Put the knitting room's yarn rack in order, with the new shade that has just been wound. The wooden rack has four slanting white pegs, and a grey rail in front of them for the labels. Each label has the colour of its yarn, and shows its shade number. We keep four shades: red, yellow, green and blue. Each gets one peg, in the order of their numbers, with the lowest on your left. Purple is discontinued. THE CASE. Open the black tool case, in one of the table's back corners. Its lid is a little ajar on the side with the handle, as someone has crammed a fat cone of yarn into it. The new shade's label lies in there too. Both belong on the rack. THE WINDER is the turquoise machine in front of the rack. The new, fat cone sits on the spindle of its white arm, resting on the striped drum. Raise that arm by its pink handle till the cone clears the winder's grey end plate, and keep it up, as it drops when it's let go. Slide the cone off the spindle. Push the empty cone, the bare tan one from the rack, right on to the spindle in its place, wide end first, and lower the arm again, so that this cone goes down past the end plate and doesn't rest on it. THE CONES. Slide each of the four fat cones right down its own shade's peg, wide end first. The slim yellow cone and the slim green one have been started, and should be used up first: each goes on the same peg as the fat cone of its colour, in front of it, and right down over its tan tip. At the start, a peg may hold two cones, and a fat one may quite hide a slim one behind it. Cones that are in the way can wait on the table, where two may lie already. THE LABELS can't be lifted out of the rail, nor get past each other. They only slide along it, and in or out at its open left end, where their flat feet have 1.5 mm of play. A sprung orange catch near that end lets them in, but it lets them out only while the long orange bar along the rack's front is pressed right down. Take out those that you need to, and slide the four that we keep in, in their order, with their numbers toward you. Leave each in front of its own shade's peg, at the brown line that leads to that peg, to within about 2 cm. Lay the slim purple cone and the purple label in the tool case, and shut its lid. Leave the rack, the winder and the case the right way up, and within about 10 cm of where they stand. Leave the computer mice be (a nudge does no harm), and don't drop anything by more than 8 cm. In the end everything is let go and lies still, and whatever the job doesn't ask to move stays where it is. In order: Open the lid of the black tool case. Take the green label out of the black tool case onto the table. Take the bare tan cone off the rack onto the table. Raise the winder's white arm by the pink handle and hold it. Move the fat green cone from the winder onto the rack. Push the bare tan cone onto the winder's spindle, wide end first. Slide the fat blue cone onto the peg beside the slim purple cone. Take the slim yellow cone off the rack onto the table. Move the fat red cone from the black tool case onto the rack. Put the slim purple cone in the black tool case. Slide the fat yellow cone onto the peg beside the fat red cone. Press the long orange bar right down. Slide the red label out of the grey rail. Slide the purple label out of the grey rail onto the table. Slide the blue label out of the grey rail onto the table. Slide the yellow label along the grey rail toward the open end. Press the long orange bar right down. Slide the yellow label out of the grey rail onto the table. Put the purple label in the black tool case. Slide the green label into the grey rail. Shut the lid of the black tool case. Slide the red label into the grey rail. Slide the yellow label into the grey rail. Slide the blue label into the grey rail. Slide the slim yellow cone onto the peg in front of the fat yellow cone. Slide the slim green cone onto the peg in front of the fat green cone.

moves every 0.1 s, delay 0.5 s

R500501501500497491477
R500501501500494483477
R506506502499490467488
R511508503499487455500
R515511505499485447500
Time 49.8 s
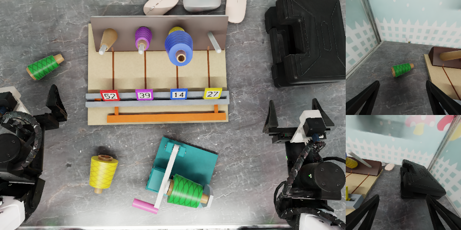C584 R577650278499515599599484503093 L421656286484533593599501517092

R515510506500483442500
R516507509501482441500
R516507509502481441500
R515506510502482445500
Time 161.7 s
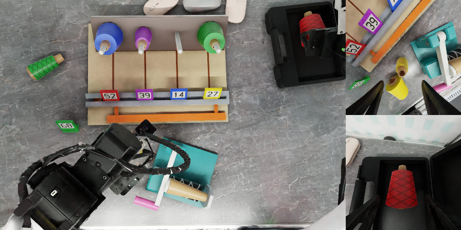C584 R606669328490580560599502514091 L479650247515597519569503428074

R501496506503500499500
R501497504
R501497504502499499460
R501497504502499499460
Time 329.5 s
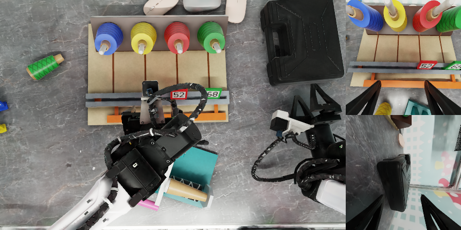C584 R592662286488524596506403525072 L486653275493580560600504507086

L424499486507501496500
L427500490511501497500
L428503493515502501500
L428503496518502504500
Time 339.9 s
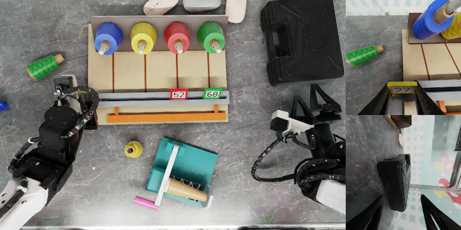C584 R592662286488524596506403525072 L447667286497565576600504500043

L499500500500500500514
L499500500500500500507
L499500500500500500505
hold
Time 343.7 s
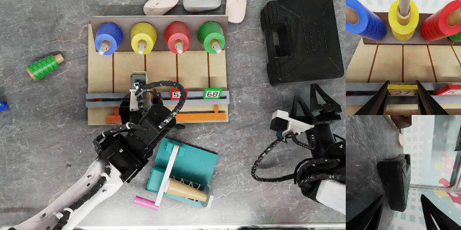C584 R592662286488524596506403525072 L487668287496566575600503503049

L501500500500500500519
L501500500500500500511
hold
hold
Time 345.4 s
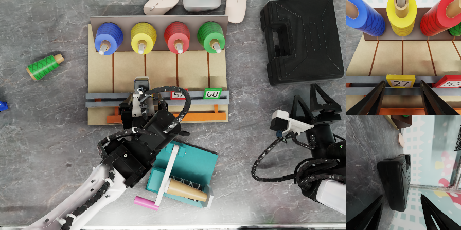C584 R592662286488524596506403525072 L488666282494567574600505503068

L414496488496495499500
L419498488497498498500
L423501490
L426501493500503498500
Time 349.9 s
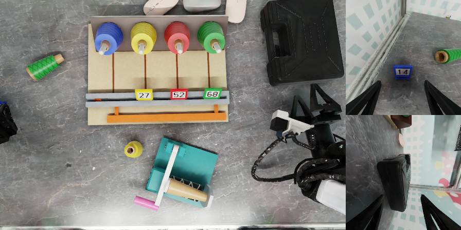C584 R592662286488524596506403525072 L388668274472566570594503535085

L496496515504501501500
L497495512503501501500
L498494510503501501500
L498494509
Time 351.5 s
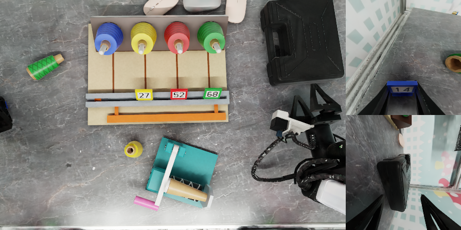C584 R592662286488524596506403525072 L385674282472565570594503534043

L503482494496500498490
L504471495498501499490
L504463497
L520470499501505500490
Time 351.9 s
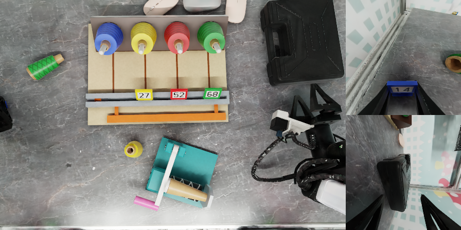C584 R592662286488524596506403525072 L385674282472566570594503534043

L534480500501507501490
L557495502500511500490
L570504501500511500490
L575512498499511499490
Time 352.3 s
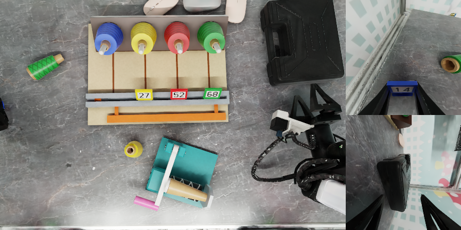C584 R592662286488524596506403525072 L385667282473566570594503534043

L573513498500509499490
L563509500502506500490
L555511499501505500490
L539511496
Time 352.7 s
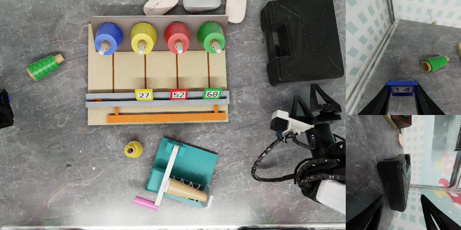C584 R592662286488524596506403525072 L401662285483565574598503520043

L528508495499497500490
L519503496500495500490
L515500498500494500490
L511499499501495500490
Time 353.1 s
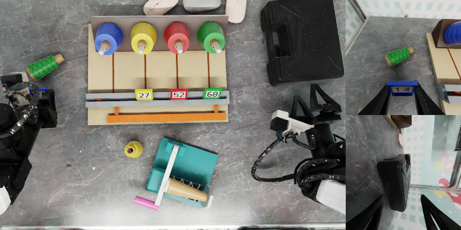C584 R592662286488524596506403525072 L427666287496565576600503503043

L508498501501496500490
L503499500500496500490
L500498501500496500490
L498497501501496500490
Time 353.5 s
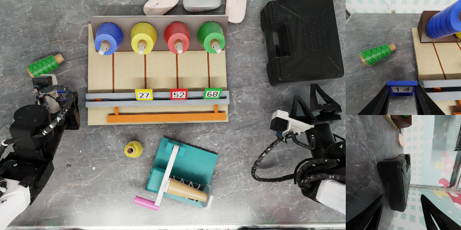C584 R592662286488524596506403525072 L437668285498566575600503500043

L497498500500496500490
L497499499500497500490
L497499499500497500490
L498499499
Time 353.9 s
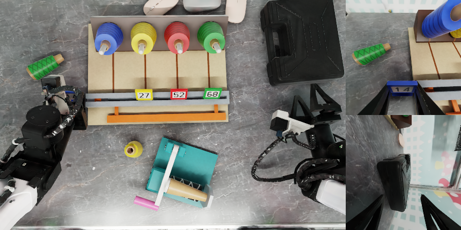C584 R592662286488524596506403525072 L440668286498566575600503500043

hold
hold
hold
hold
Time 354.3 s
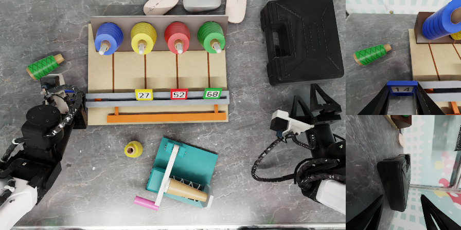C584 R592662286488524596506403525072 L440668286497566575600503502043

hold
hold
L502497500
L503497500502500500490
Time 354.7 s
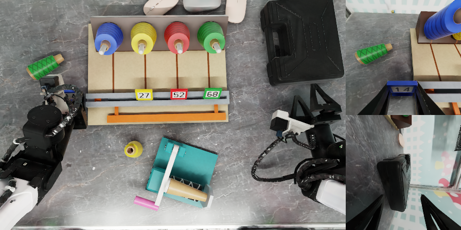C584 R592662286488524596506403525072 L440668286495566575600503503043

L506496500
L507497500
L507497501
L506497501
L504497502
L502498502
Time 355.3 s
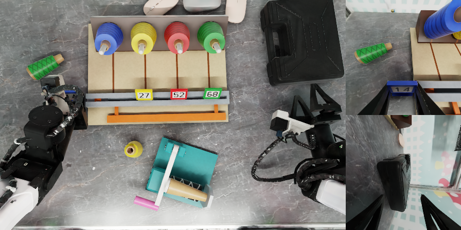C584 R592662286488524596506403525072 L440668285495566575600503503043

L500499502
L500499502
L501499502
L501499502
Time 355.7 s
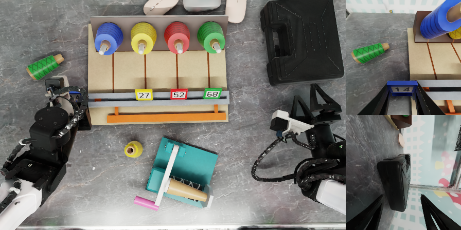C584 R592662286488524596506403525072 L443668285496566575600503503043

L504499502
L507499502
L512499502
L516499502
L515499502
L512498502501503498490
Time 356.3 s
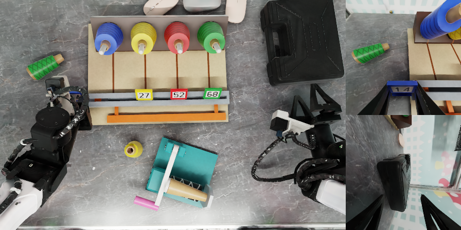C584 R592662286488524596506403525072 L443668285495565575600503504043

L507498502501502498490
L506498502501502498490
L507498502501502498490
L506498502501502498490
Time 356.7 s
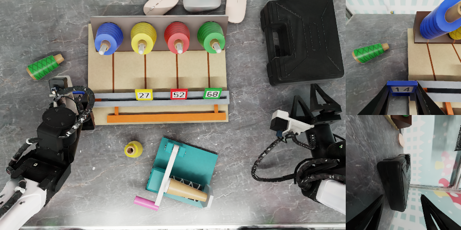C584 R592662286488524596506403525072 L445668285493565575600505505043

L506498502501502498490
L506498502
L505498502
L504498502
L502498502
L501498502
L500498501
L499498501
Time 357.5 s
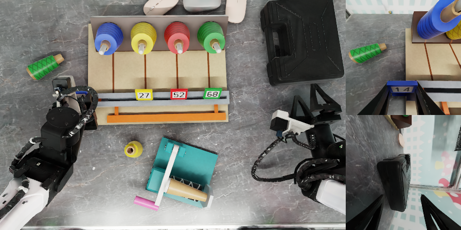C584 R592662286488524596506403525072 L446668285494565576600505504043

L499498501
L499498501
L499498501
L499499501
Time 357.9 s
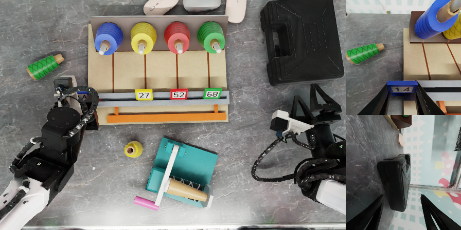C584 R592662286488524596506403525072 L447668285496565576600504503043

L499498501
L499498501
L499498501501500500514
L499499501500500500507
L499499501500500500505
L497504497
L496509493496500502500
L496510492495500502500
L496510492495500502500
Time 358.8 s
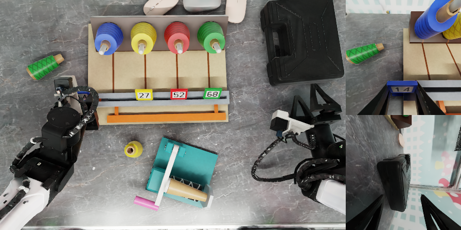C584 R592662286488524596506403525072 L447667286496564576600503503048

L496509493496500502500
L497507494497500502500
L501506496497499501500
L504506497497498501500
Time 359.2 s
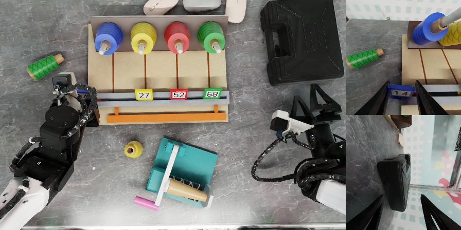C584 R592662286488524596506403525072 L448665287497562579600502503049

L512504499498497501500
L520503502499497500500
L525501504500497500500
L527502504
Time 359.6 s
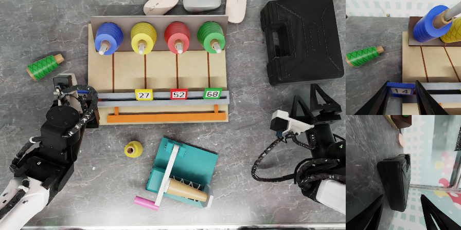C584 R592662286488524596506403525072 L447667286496564577600503503049

L533501503
L537500503
L533500503501501497500
L527498504501501497500
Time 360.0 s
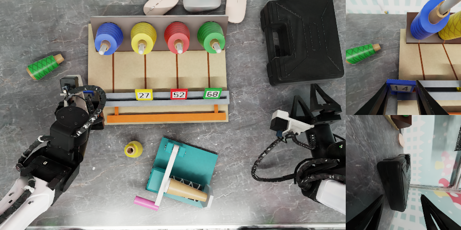C584 R592662286488524596506403525072 L451668285494566575600504504049

L518497505502501498500
L513496505502500498500
L511496506502501498500
L512496506502501497500
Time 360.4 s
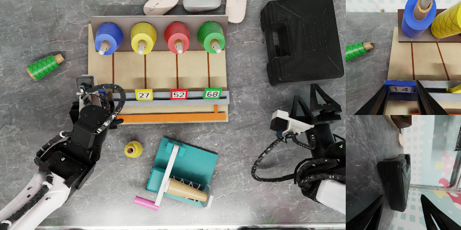C584 R592662286488524596506403525072 L460669285493567574600505504049

L512496505502501497500
L512496506503501497500
L510496505503501498500
L508496505503501498500
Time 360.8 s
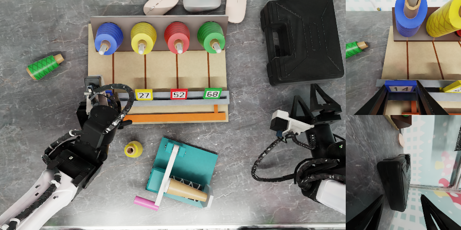C584 R592662286488524596506403525072 L462669285493567574600506504049

L505496504
L499499502
L494503499
L494505498
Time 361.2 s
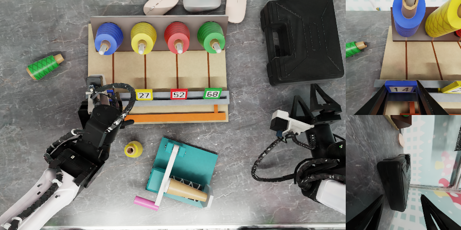C584 R592662286488524596506403525072 L463669286494567574600505504049

L494505498
L495505497
L495505497
L496505497
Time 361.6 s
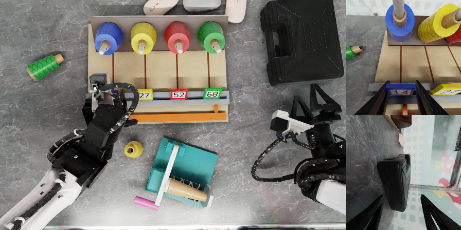C584 R592662286488524596506403525072 L466667287497564576600502502049

L496504497
L496504497
L496504498
L497503498
L497502499
L498501500
L498501500
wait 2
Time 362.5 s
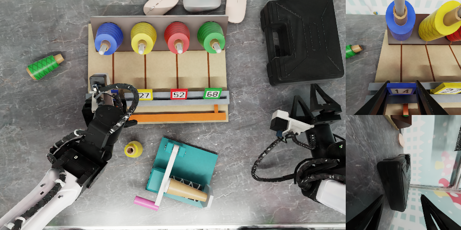C584 R592662286488524596506403525072 L466668287497565576600503502049

hold
hold
L500500500500500500519
L500500500500500500519
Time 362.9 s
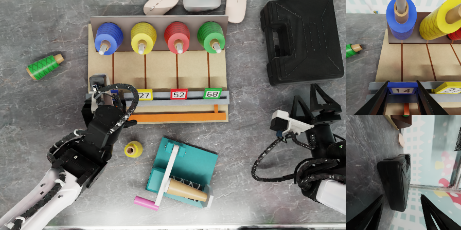C584 R592662286488524596506403525072 L465668286496565575600503502049

L500499500500500500510
hold
hold
hold
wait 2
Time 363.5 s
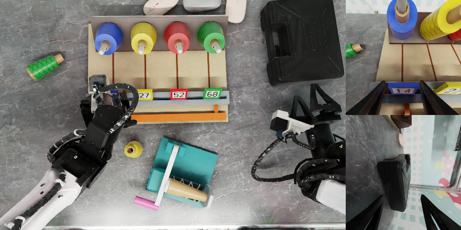C584 R592662286488524596506403525072 L465668286496565575600503503067

L499498496499499500500
L498497492498499501500
L497491482
L497483474498499501500
L499474464495502502500
L501469459492505504500
L503467453485510507510
L506465450479514510510
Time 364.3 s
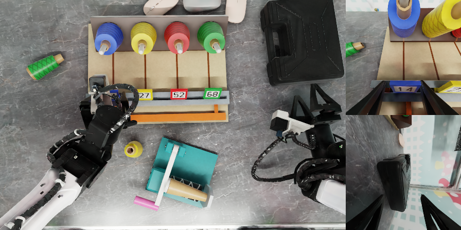C584 R592662286488524596506403525072 L463670285493568573600506504067

L513462449473519511505
L517463446469523511500
L519473441462527512500
L520481437457530513500
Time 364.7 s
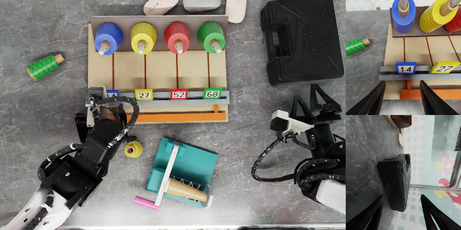C584 R592662286488524596506403525072 L464662273494572569600510499072

L521500440455531514500
L519513443454530513500
L513520455461524510500
L510519468469518506500
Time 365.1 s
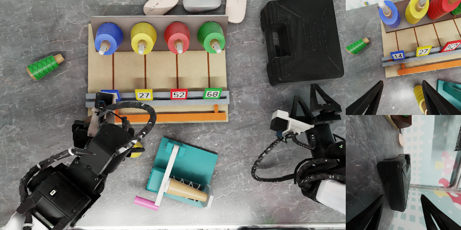C584 R592662286488524596506403525072 L471647264499585552597514479077

L505516478481511502500
L503513486490506500500
L502506490495503499500
L501504492496502499500
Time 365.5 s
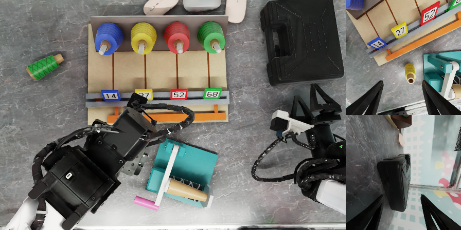C584 R592662286488524596506403525072 L480649254498599516586510450077

L503501494497502498500
L503500494497502498500
L503500494497502498500
L503500494497502498500
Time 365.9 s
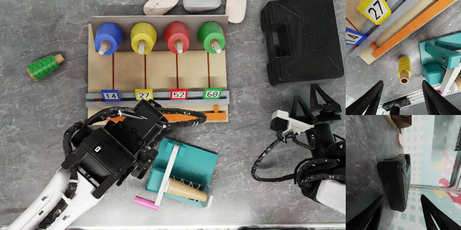C584 R592662286488524596506403525072 L480654251495600504582506443077

L502500494497501498500
L501500495
L501500497
hold
hold
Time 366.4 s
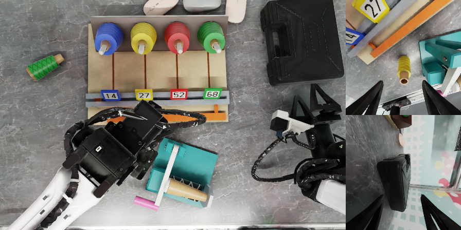C584 R592662286488524596506403525072 L481654250496600503581505442077

hold
hold
L500503501501500500500
L500506502502500499500
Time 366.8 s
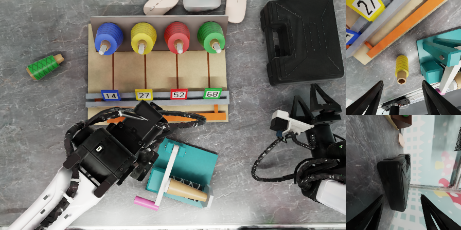C584 R592662286488524596506403525072 L481654249497600501581503442077

L500517502
L501524504503500498500
L503527505503500498500
L504528507504500497500
L504521507503500498500
L503517505
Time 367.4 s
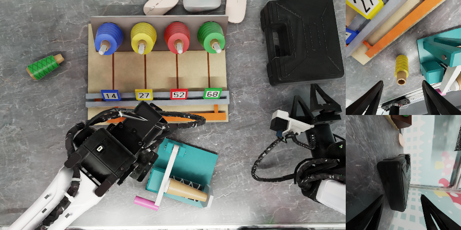C584 R592662286488524596506403525072 L480657248496600500581503441077

L503510505
L502507505
L502504504
L503503504
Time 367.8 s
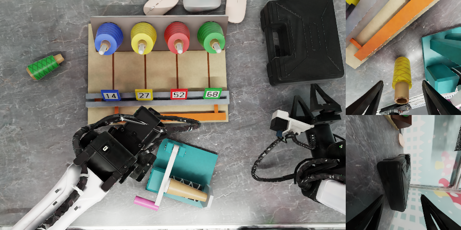C584 R592662286488524596506403525072 L479666247496600499581503441077

L502503504501500500460
L502503504501500500460
L501503503500500500460
L501503502500500501462
